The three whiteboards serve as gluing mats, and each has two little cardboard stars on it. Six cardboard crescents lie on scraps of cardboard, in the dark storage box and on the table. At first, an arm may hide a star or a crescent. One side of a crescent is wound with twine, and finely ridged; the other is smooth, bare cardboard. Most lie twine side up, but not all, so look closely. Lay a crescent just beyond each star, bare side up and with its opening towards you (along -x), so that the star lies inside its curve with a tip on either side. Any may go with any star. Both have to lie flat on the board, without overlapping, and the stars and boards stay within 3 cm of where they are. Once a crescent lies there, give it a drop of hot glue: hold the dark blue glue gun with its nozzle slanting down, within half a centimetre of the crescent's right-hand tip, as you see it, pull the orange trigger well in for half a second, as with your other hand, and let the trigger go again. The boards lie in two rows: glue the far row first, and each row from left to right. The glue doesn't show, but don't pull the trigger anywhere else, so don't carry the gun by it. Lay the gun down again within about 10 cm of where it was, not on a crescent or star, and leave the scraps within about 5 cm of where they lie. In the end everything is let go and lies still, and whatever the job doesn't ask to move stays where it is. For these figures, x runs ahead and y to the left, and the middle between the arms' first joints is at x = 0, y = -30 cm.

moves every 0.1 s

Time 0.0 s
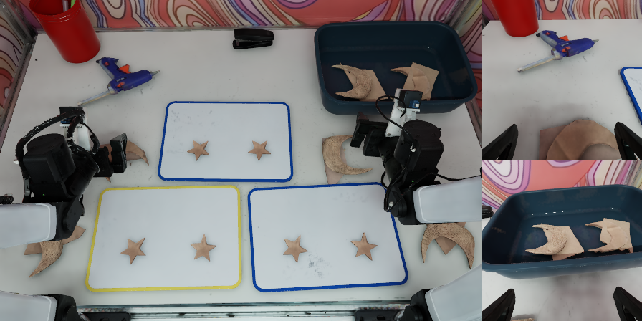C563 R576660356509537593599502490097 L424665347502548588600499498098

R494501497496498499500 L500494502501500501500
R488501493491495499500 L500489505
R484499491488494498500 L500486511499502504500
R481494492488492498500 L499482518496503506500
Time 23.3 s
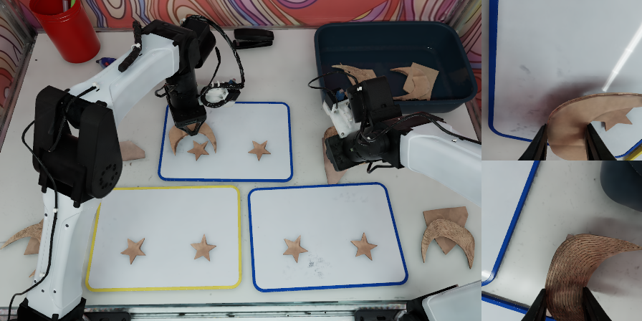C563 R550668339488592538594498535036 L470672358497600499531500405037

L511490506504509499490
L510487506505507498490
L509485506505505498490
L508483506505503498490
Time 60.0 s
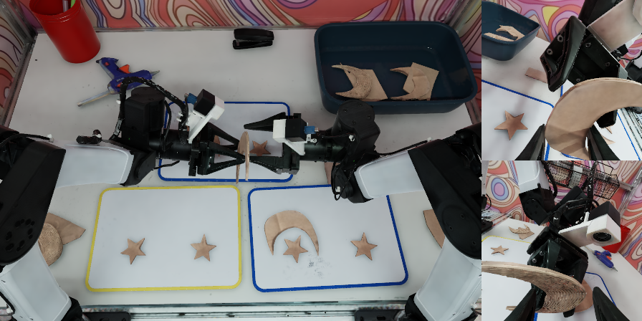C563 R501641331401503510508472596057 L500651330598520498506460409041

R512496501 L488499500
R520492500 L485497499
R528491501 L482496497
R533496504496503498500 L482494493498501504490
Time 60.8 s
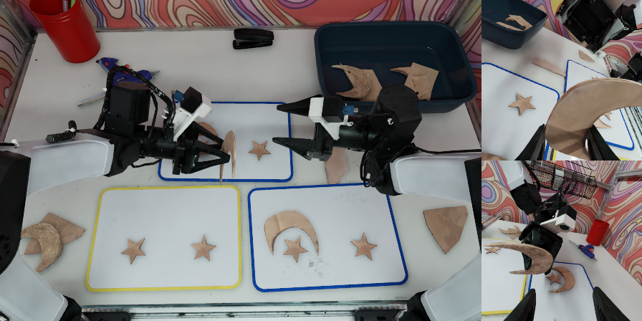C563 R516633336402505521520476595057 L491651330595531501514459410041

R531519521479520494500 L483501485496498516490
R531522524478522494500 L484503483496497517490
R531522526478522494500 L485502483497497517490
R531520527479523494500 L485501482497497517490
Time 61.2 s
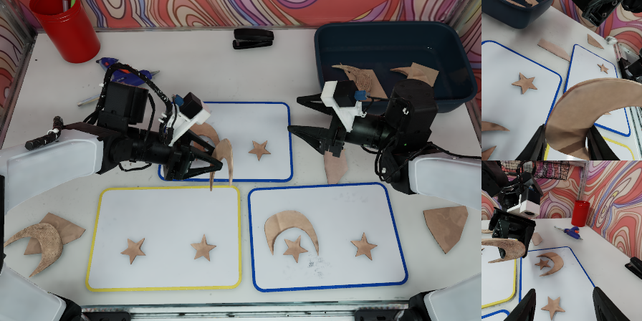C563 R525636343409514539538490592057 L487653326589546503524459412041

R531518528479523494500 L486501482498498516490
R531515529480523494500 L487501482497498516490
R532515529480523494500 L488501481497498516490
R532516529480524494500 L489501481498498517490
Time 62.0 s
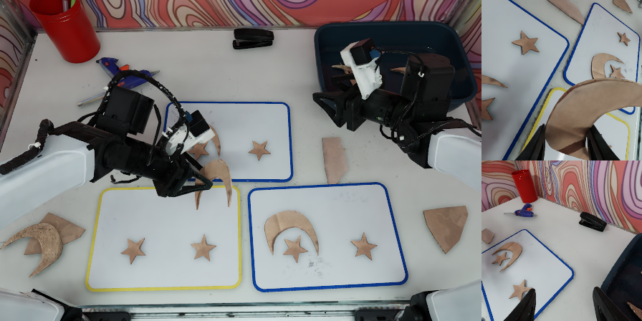C563 R541639360435539565573510568057 L481657318570571505540466415041

R534521526479524495500 L487501481497496516490
R535526526478524495500 L488501481496496516490
R536531525477524495500 L488501481497495516490
R536532524477525495500 L487501481497495517490
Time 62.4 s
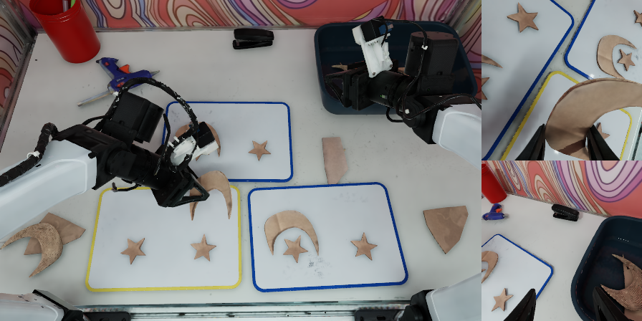C563 R550640369451552571586515549057 L479659313558581505547472417041

R536531523477525495500 L486501482497495517490
R536530522477525495500 L486501482497495517490
R537531521478525495500 L486501483497495516490
R537533520478525495500 L486501483497495516490
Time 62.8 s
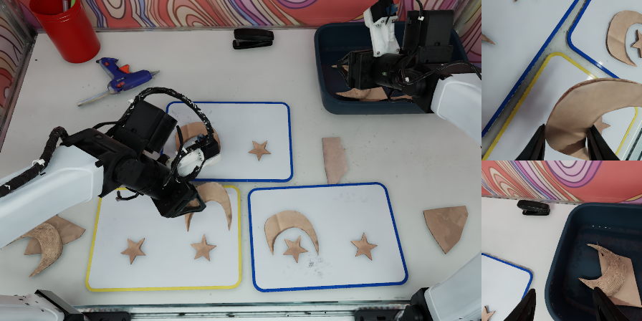C563 R558642378470565570595517526057 L477662309544590504554478419041

R537536518477525495500 L485501483497495516490
R536537517477525494500 L486502484497495517490
R536538516477524494500 L486503484497494517490
R535542512477525494500 L486504484497494517490
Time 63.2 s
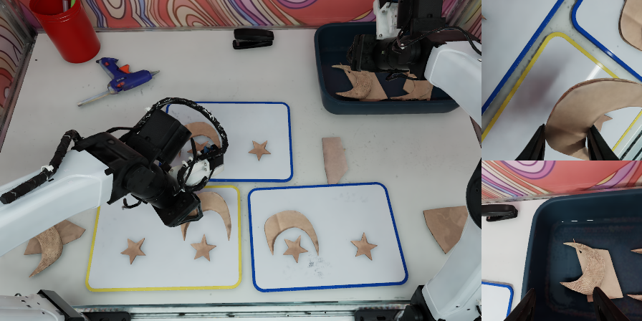C563 R566646386487576563599515503057 L475663305530595505559485420041

R534545510477525494500 L485507484496494517490
R526540501482519496500 L486506488496495514490
R522541498482517496500 L487507490496495513490
R519540496483516496500 L488506491497496512490
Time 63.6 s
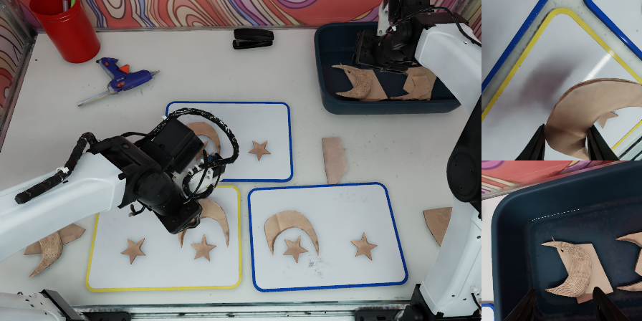C563 R571653390500585553598511483057 L473666303518598504563491423041

R517538501485516496500 L490505490497497512490
R514534497488512496500 L491502491497497509490
R512534493488511497500 L491501493498497508490
R510531493489509497500 L491501494498497508490
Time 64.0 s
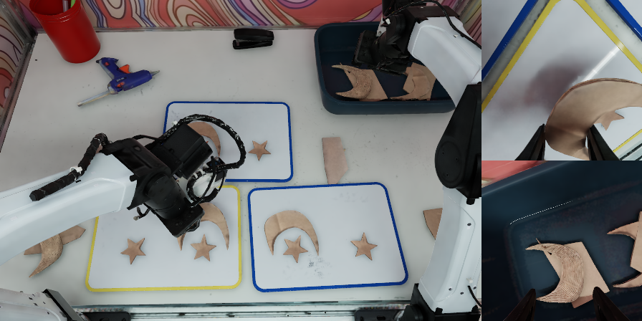C563 R574658390507588546596507472057 L472668302511599504565495424040

R508529496490509497500 L492502494497498508490
R506531495490508497500 L493502494497499508490
R505531494490508496500 L493501494497499507490
R505531494490507496500 L493500493498499507490
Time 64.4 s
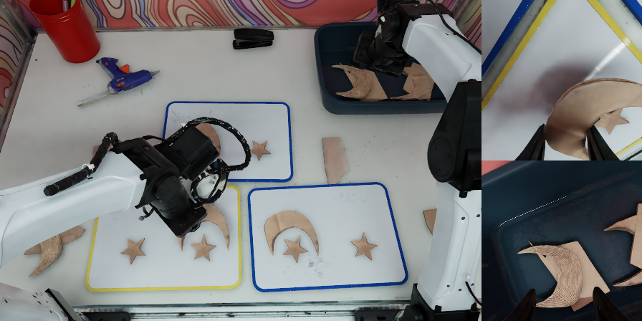C563 R575660391510590542594505466057 L472670302507600503566498425040

R505530495490507497500 L493500493497498507490
R506527495491506497500 L493499493497498506490
R506524494492504497500 L492498494497499505490
R505522493493503497500 L492497493498499504490
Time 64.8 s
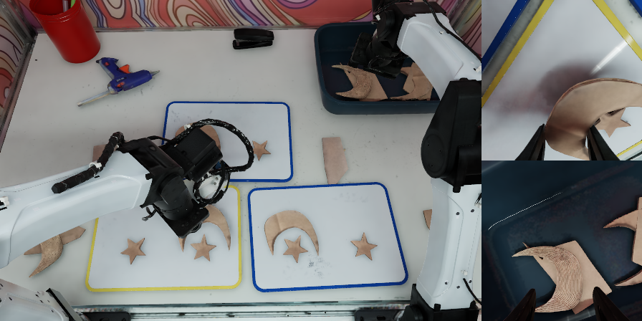C563 R576663391513591538592503462057 L472671302505600502567499426040

R504521494494502497500 L492497493498500504490
R504520495495502498500 L494497494498500503490
R504520495495501498500 L496497496
R504518495495501498500 L498497498
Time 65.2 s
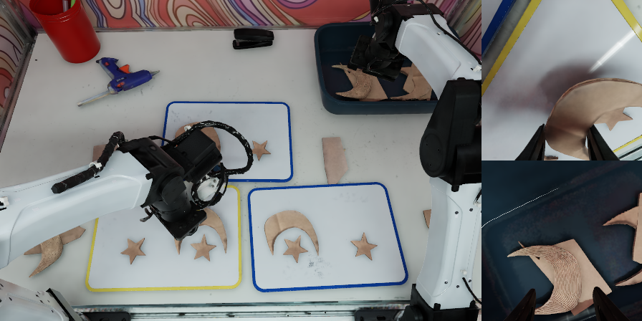C563 R576665390514592536592501461057 L471671300501600500567499426040

R503514496496501499500 L499497499
R502507497 L500498500
L501498501
R501498500 L502498501
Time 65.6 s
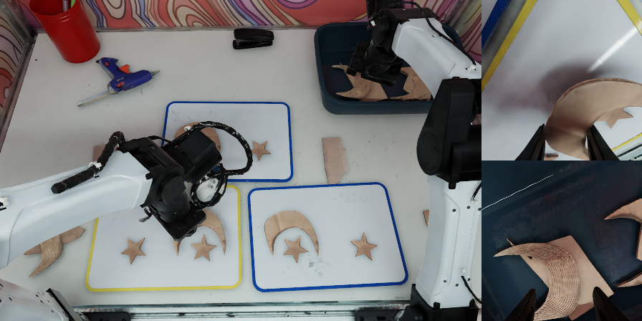C563 R576668389515593533592499460057 L470670300501600500567499426040

R501498500 L502498501
R501498500 L501499501
R501498500
R500498500
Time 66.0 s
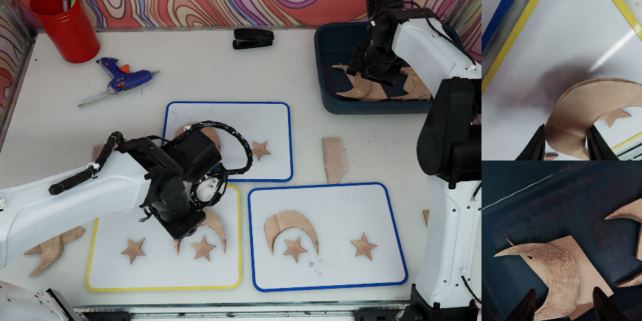C563 R576668389515593533592499460057 L470670300501600500567499426040

R500498500
R500498500
R500498500
R500498500
R500505501 L501506502501501500490
R500510501500499500500 L501511502501502500490
R500513501 L501513501
R499514501 L499516498
R499514502 L496518496498502502490
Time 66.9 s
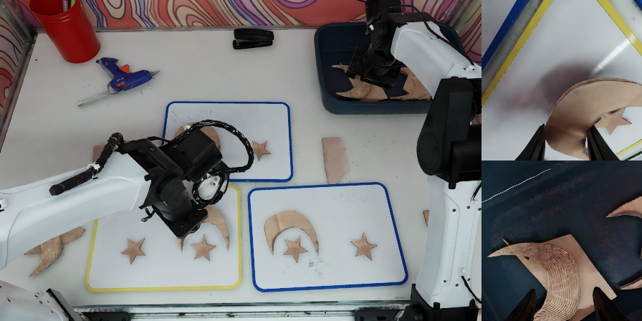C563 R576671389515593533592499460057 L472671302504600503567500426040

R499514502 L496519495498502503490
R499512503 L495518495497502503490
R499514503 L495517495497502503490
R499515502 L495517495497502503490
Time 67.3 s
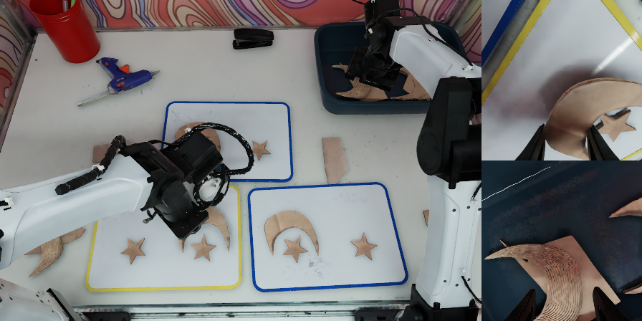C563 R576672389515593534592499460057 L472673302504600504566500425040

R500516501 L495516494497502503490
R500515500 L494514494497501503490
R500513501 L494513494497501503490
R499512501 L494512494497501503490
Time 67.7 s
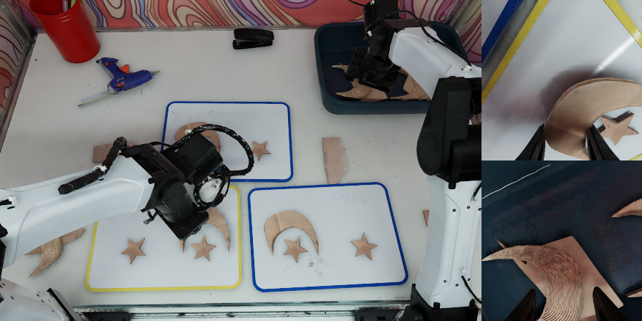C563 R576673389515593534592500460057 L472674302504600504566500425040

R499512501 L494512494497501504490
R499512500 L494511494497501504490
R499512500 L494510494497501503490
R499511500 L497506496
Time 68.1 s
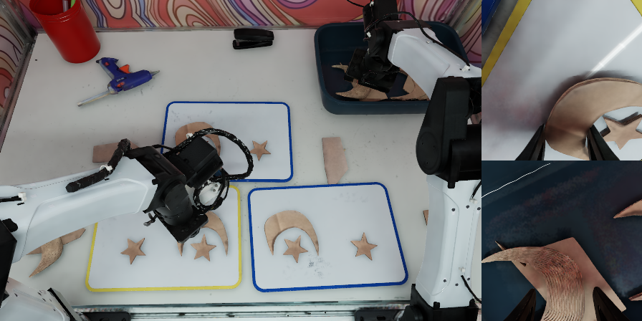C563 R576674390515593534592500460057 L471676301502600502566500425040

R499508499 L499502498
R500504499
hold
hold
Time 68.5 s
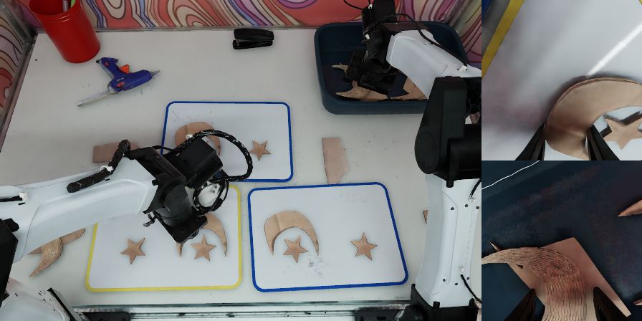C563 R576676390515593534592499460057 L470676300502600501566500425040

R499501499500499500471 L500500500500500500514
R499501499500499500471 L500500500500500500508
R499501499499499500485
R500500498499500500491
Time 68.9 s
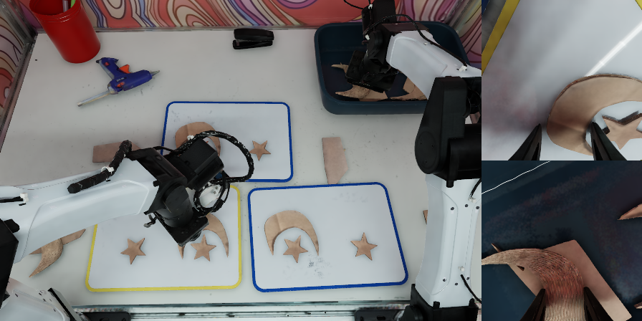C563 R576676390516593535592499461037 L471676300501600501565500424048

R500500498499500500491
R500500498499501501491
R500499498
R499499498
R499500498
R499500498
R499500498
R499499498
R500499498
R500500498
R500500498
R499499498
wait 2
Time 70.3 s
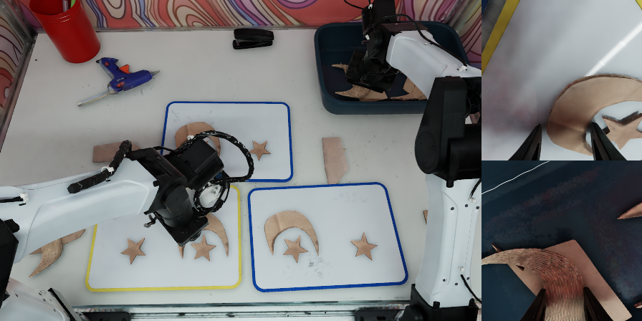C563 R576676390516593535592500460037 L471676300501600501565500424048

R500492501501500500490 L502493502502500498500
R500485502503500500490 L504486504504500496500
R500473504506499500490 L507473507508500492500
R500462506508499500490 L510461510512500488500
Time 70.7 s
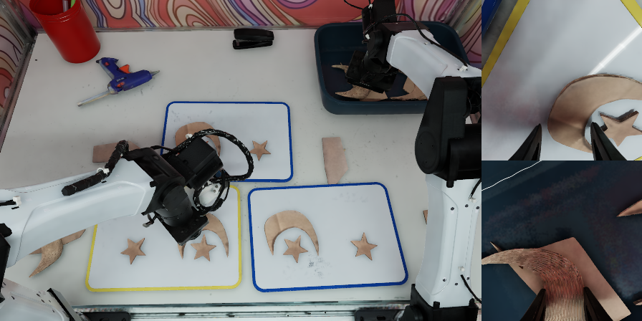C563 R576675389515593533592500460037 L472674301505600505565501424048

R500450506508499500490 L508459511511498486500
R500438509509499499490 L505464510507496485500
R499427510511499503490 L501474513504493484500
R499420509512498507490 L501480515502492482500
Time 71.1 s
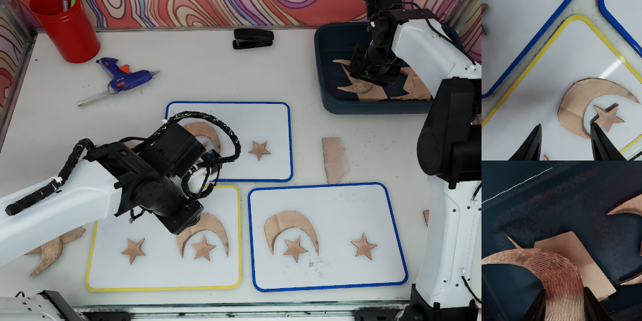C563 R576669388514594532592500460037 L472665305516598513568499427048

R499431506510498507490 L503485512502495484500
R492441497509497511490 L506485513502496483500
R483450487508495514490 L508484514503496481500
R478457482507494515490 L508484515503496482500
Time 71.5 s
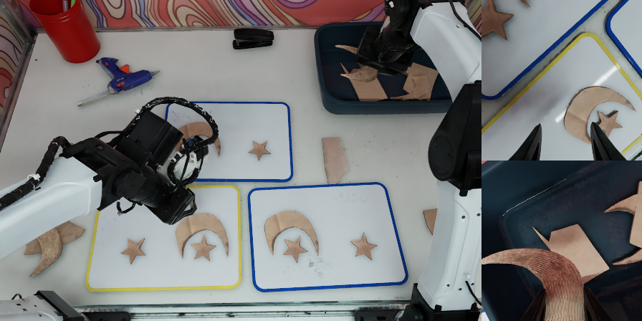C563 R573655385501594534592512462037 L470663309528595515574488434048

R472462479508494517490 L508483516504497481500
R469466480509494518490 L509482517505498480500
R469472481509495517490 L508482517505498480500
R467473485511495518490 L509481518506498480500
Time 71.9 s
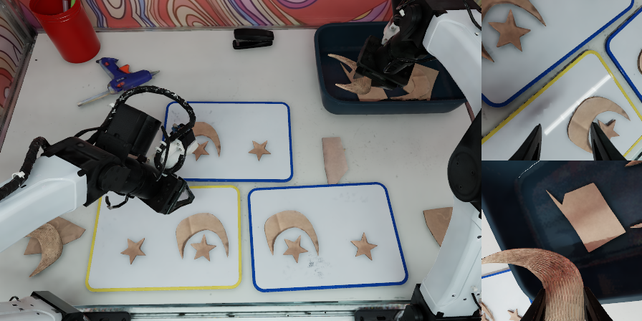C563 R566652373485594530590526464037 L470662314540590518576478439048

R464474486513494519490 L510479519507498479500
R465475488513494519490 L509480518507499480500
R463474489514494519490 L509479519507499479500
R461474491515494520490 L509478520508499478500
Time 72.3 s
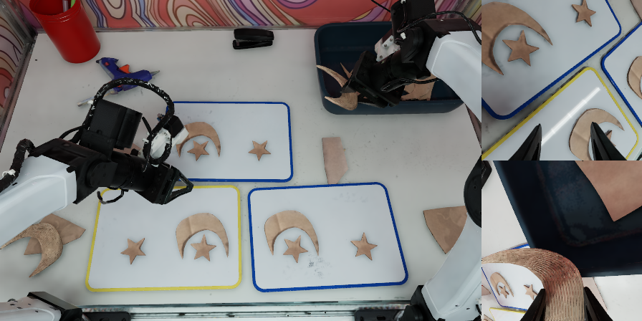C563 R557653364467590529584541466037 L469660319552582522575468442048

R463475492514494519490 L509478519508500479500
R460475492514494520490 L509478519508500479500
R458474493515494521490 L509478520508500478500
R460476493514494520490 L509480519507500480500
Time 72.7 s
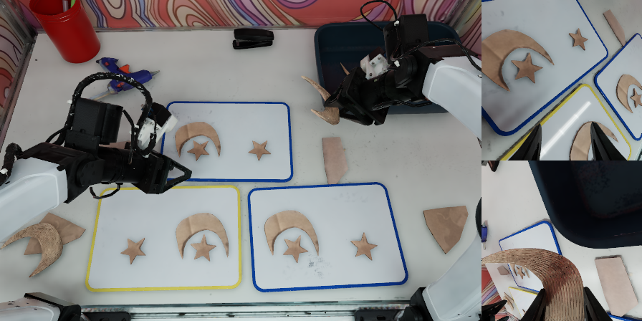C563 R546654355451583528577556468037 L469657324564572528571458444048

R457474494514494520490 L508482519507501479505
R455473496515494521490 L508480520508502479505
R457474497514495520490 L507480519509502480500
R455474498514494521490 L508479520510502480500
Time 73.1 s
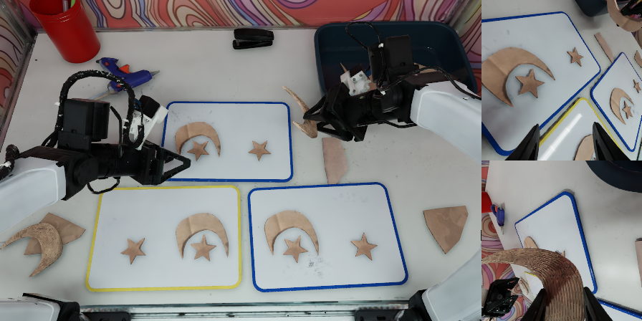C563 R535655349437573526567568471037 L469657329574560531565449444052

R453472500515495523490 L508478520511503479500
R455472501515495522490 L507478519510503480500
R453471502515495522490 L506477519511504480500
R451468505516495523490 L507475519513505480500
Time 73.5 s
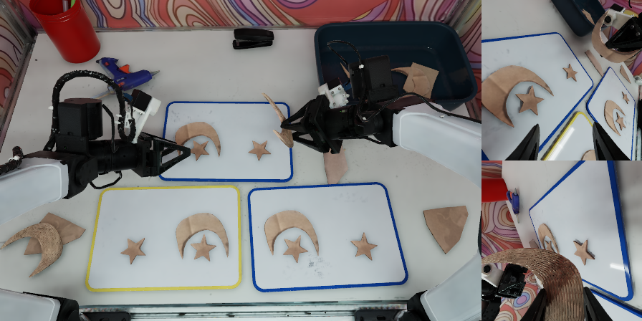C563 R522656345424561524555579473037 L469655335582546534557442442052

R454468507516495523490 L506476518513506481500
R453471506514495524490 L506475517514507481500
R452475506513495524490 L506474518515507482500
R454480504512495522490 L506474515515507483500
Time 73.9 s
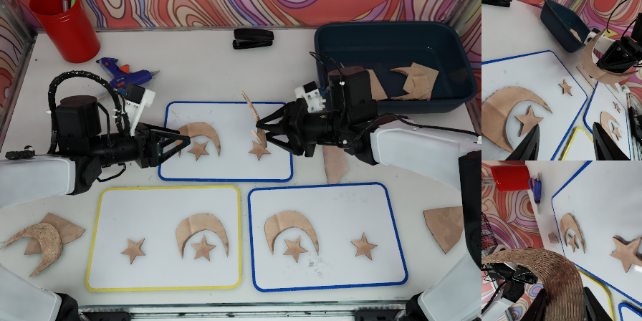C563 R509654344414545523540589476037 L470654340589530535546438437052

R453480502512495523490 L508474515516508484500
R455477502513495524490 L508473514517509485500
R459475503513496523490 L508474513518509486500
R470473503513497519490 L506473511516508489500
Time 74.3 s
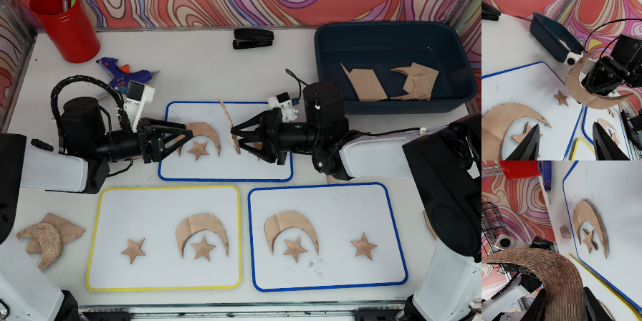C563 R496657343407531520526594476037 L472654344593517532535436431052

R476472502513498517490 L507471510517507491500
R479474501514498516490 L507471507517507493500
R480479500513498515490 L508476506515506494500
R482482498512498513490 L508481504513506495500
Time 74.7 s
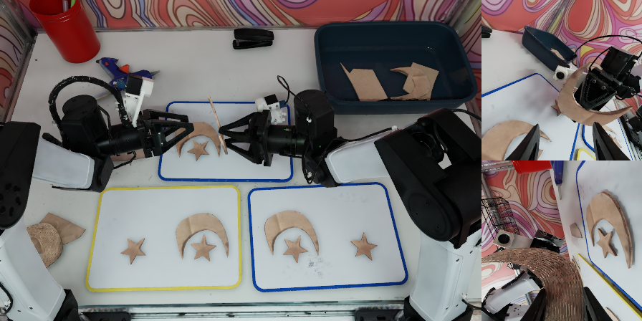C563 R490657342404521519517596478037 L473651346595508531529441425052

R485480499512498512490 L507483503512506496500
R487477500512499512490 L507483502511506496500
R487477501512499512490 L507484502510505497500
R487478501512499511490 L508485501510505497500
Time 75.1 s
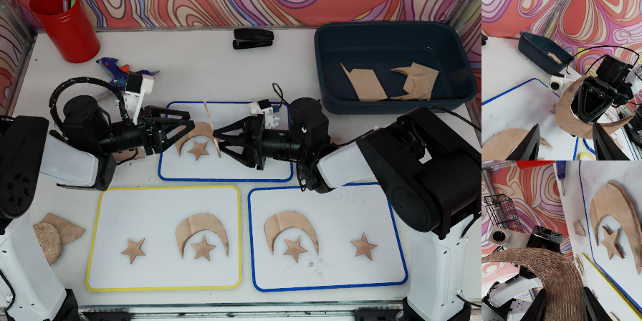C563 R487658342403517518512597478037 L474650347596504529526443422052

R487478501513499511490 L508486501509505497500
R489475503513499510490 L507487501509505498500
R492474504513500509490 L505488500508504498500
R494473504513500508490 L504488500507503499500
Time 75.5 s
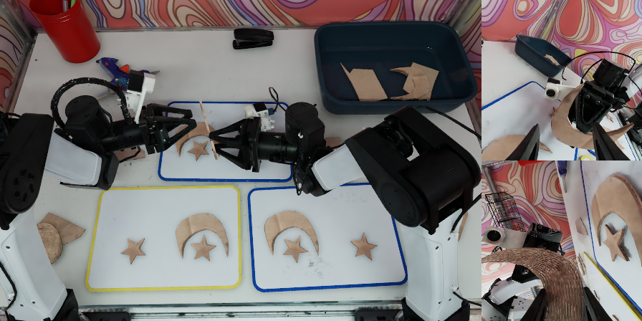C563 R485659341402513517509597477037 L475649348596502527524445420052

R495475503513500507490 L504489500506503499500
R495476503513500506490 L504490500506503499500
R495477503513500506490 L503491500505502499500
R496479503512501506490 L502495499503502499500
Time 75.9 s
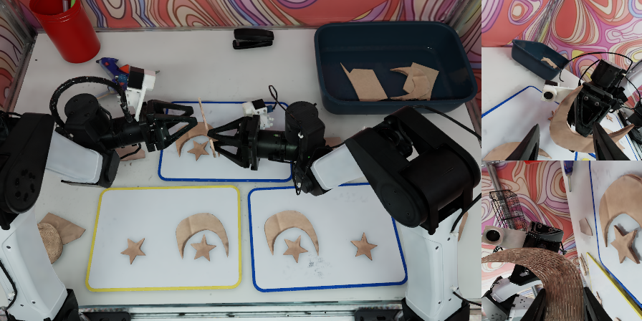C563 R484656341402510517507598481037 L476647348597500525522449417052

R497482502510501505490
R499487502508501504490
R500492502505501502490
R501495502503501501490
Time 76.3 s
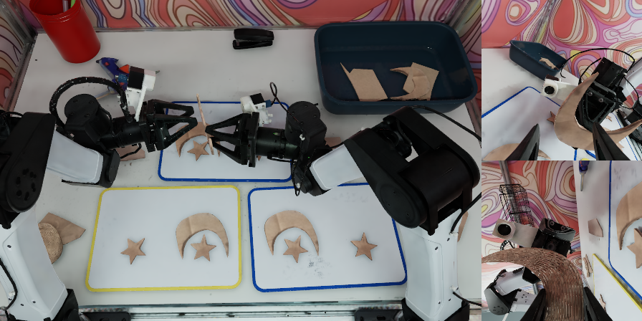C563 R483653341402505517503599488037 L476647348597499524521449416052

R501498502
hold
hold
hold
L504500501500499499500
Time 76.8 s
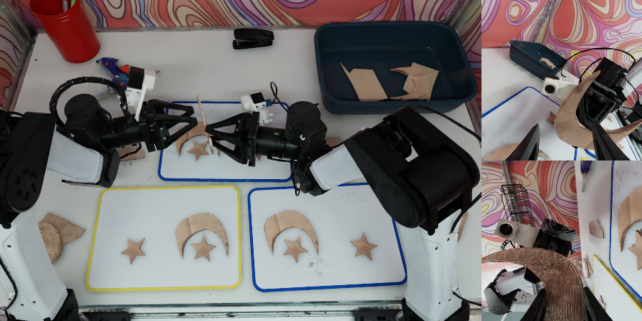C563 R483652342402505517503599489037 L476647348597499524521449416052

L507500501500498497500
L507500501500497497500
L506498503500497498500
L505496505501497499500
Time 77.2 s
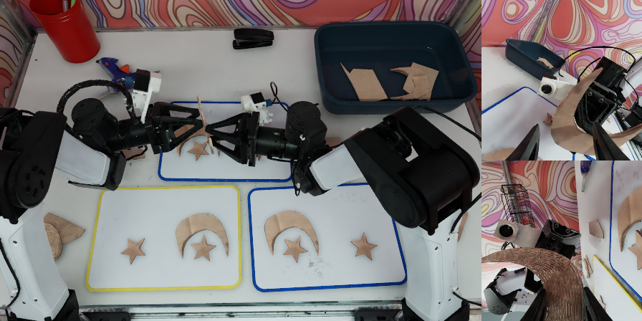C563 R483652342402505517503599489037 L479648347597498524519448417052

L506496505501497499500
L507497506
L505498505
L502499505
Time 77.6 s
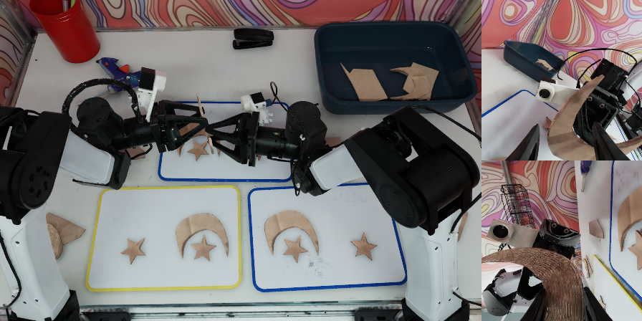C563 R483652342402505517503599489037 L481647347597497524519449416052

L500499504
L499499504
L499499504
L499500504
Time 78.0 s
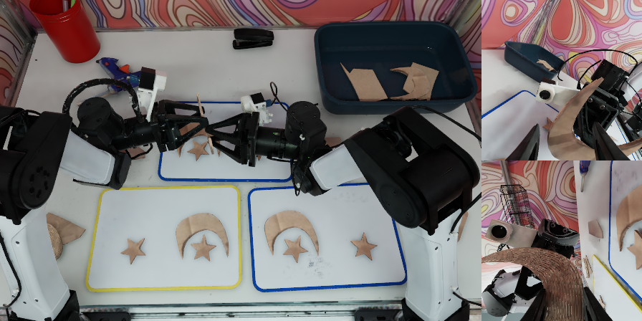C563 R483653342402506517504599488037 L481647348597497524519449416052

L499500503
L499500503
hold
hold
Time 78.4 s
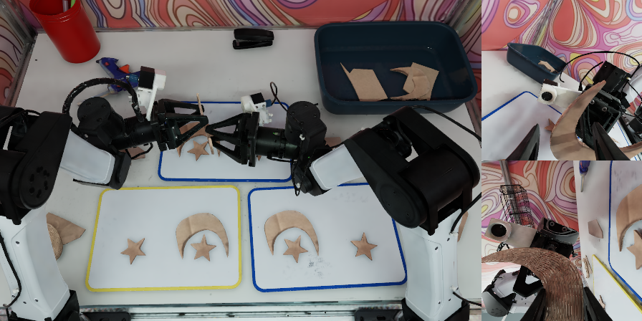C563 R483653342402506517504599488037 L481647348597497526520449417052

hold
hold
hold
L500500500500500500463
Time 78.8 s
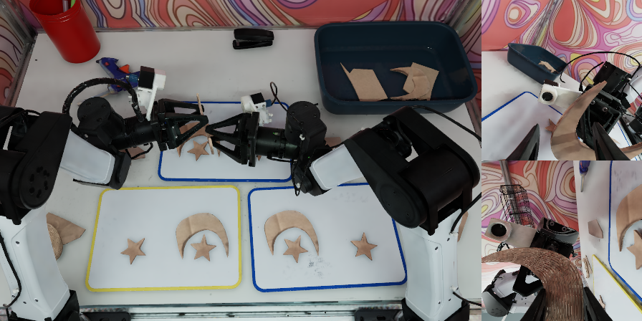C563 R483653342402506517504599488037 L481647349596497526521449417044

L500500499500500500463
L500500500500500500481
L500500499500501500491
L500500499500501500491
L500500499500501500491
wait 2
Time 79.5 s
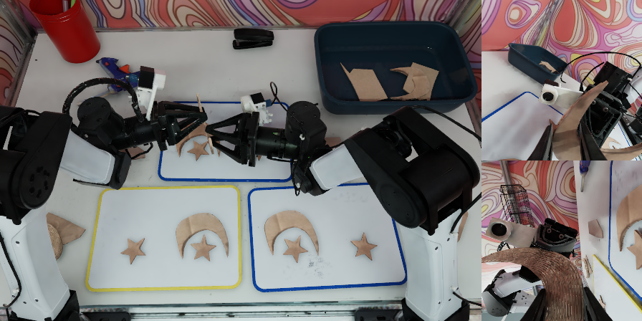C563 R483653342402506517504599488037 L481647349596497526521449417026

R501500500500500500522
R502500501500500500522
R504495502500500500515 L494500498
R506490502 L489500497
